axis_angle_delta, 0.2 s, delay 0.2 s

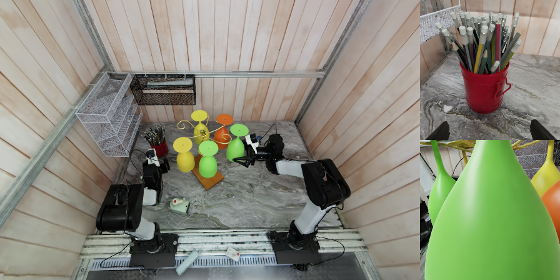R 338 -59 216, 5 100 -2, 99 -5 -10, 81. L 377 333 126, 97 15 -21, 16 -99 4, 74. Camera -124 66 882, 63 -1 -78, -2 -100 0

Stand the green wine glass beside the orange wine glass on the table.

right position: -1.8 -2.1 -0.3; rotation: 0.16 0.97 -0.18 12.0; gripper: 7.1
left position: -5.2 -2.7 1.1; rotation: 0.09 0.77 -0.63 6.6; gripper: 3.6
